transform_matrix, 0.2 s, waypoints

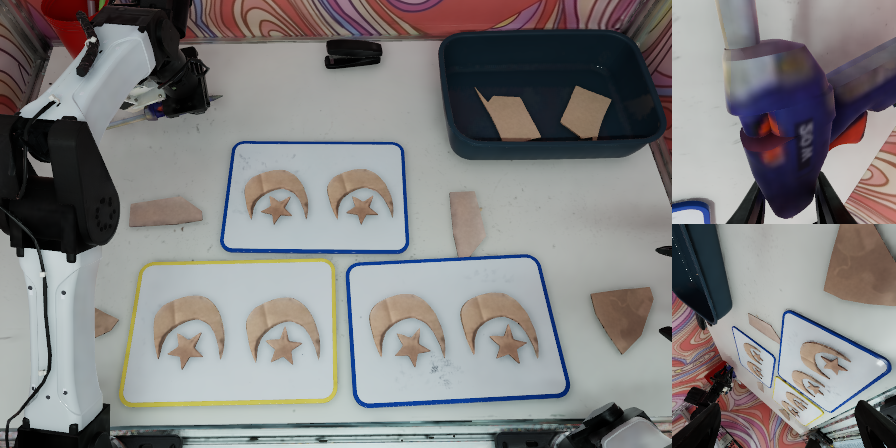R 168 -379 176, 50 40 -77, -80 -13 -59, 95. L 564 238 51, 34 -2 -94, 92 19 33, 34. Camera -11 -3 718, 45 0 -89, -1 -100 -1
right matrix: 0.334 -0.796 0.504 0.168 -0.908 -0.128 0.398 -0.379 -0.253 -0.591 -0.766 0.176; gripper: 0.095
left matrix: -0.172 0.923 0.344 0.564 0.982 0.190 -0.020 0.238 -0.084 0.334 -0.939 0.051; gripper: 0.034

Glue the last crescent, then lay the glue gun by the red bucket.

right matrix: 0.334 -0.797 0.504 0.168 -0.908 -0.129 0.398 -0.379 -0.252 -0.591 -0.766 0.176; gripper: 0.096
left matrix: -0.158 0.924 0.349 0.566 0.984 0.178 -0.027 0.239 -0.088 0.339 -0.937 0.051; gripper: 0.000
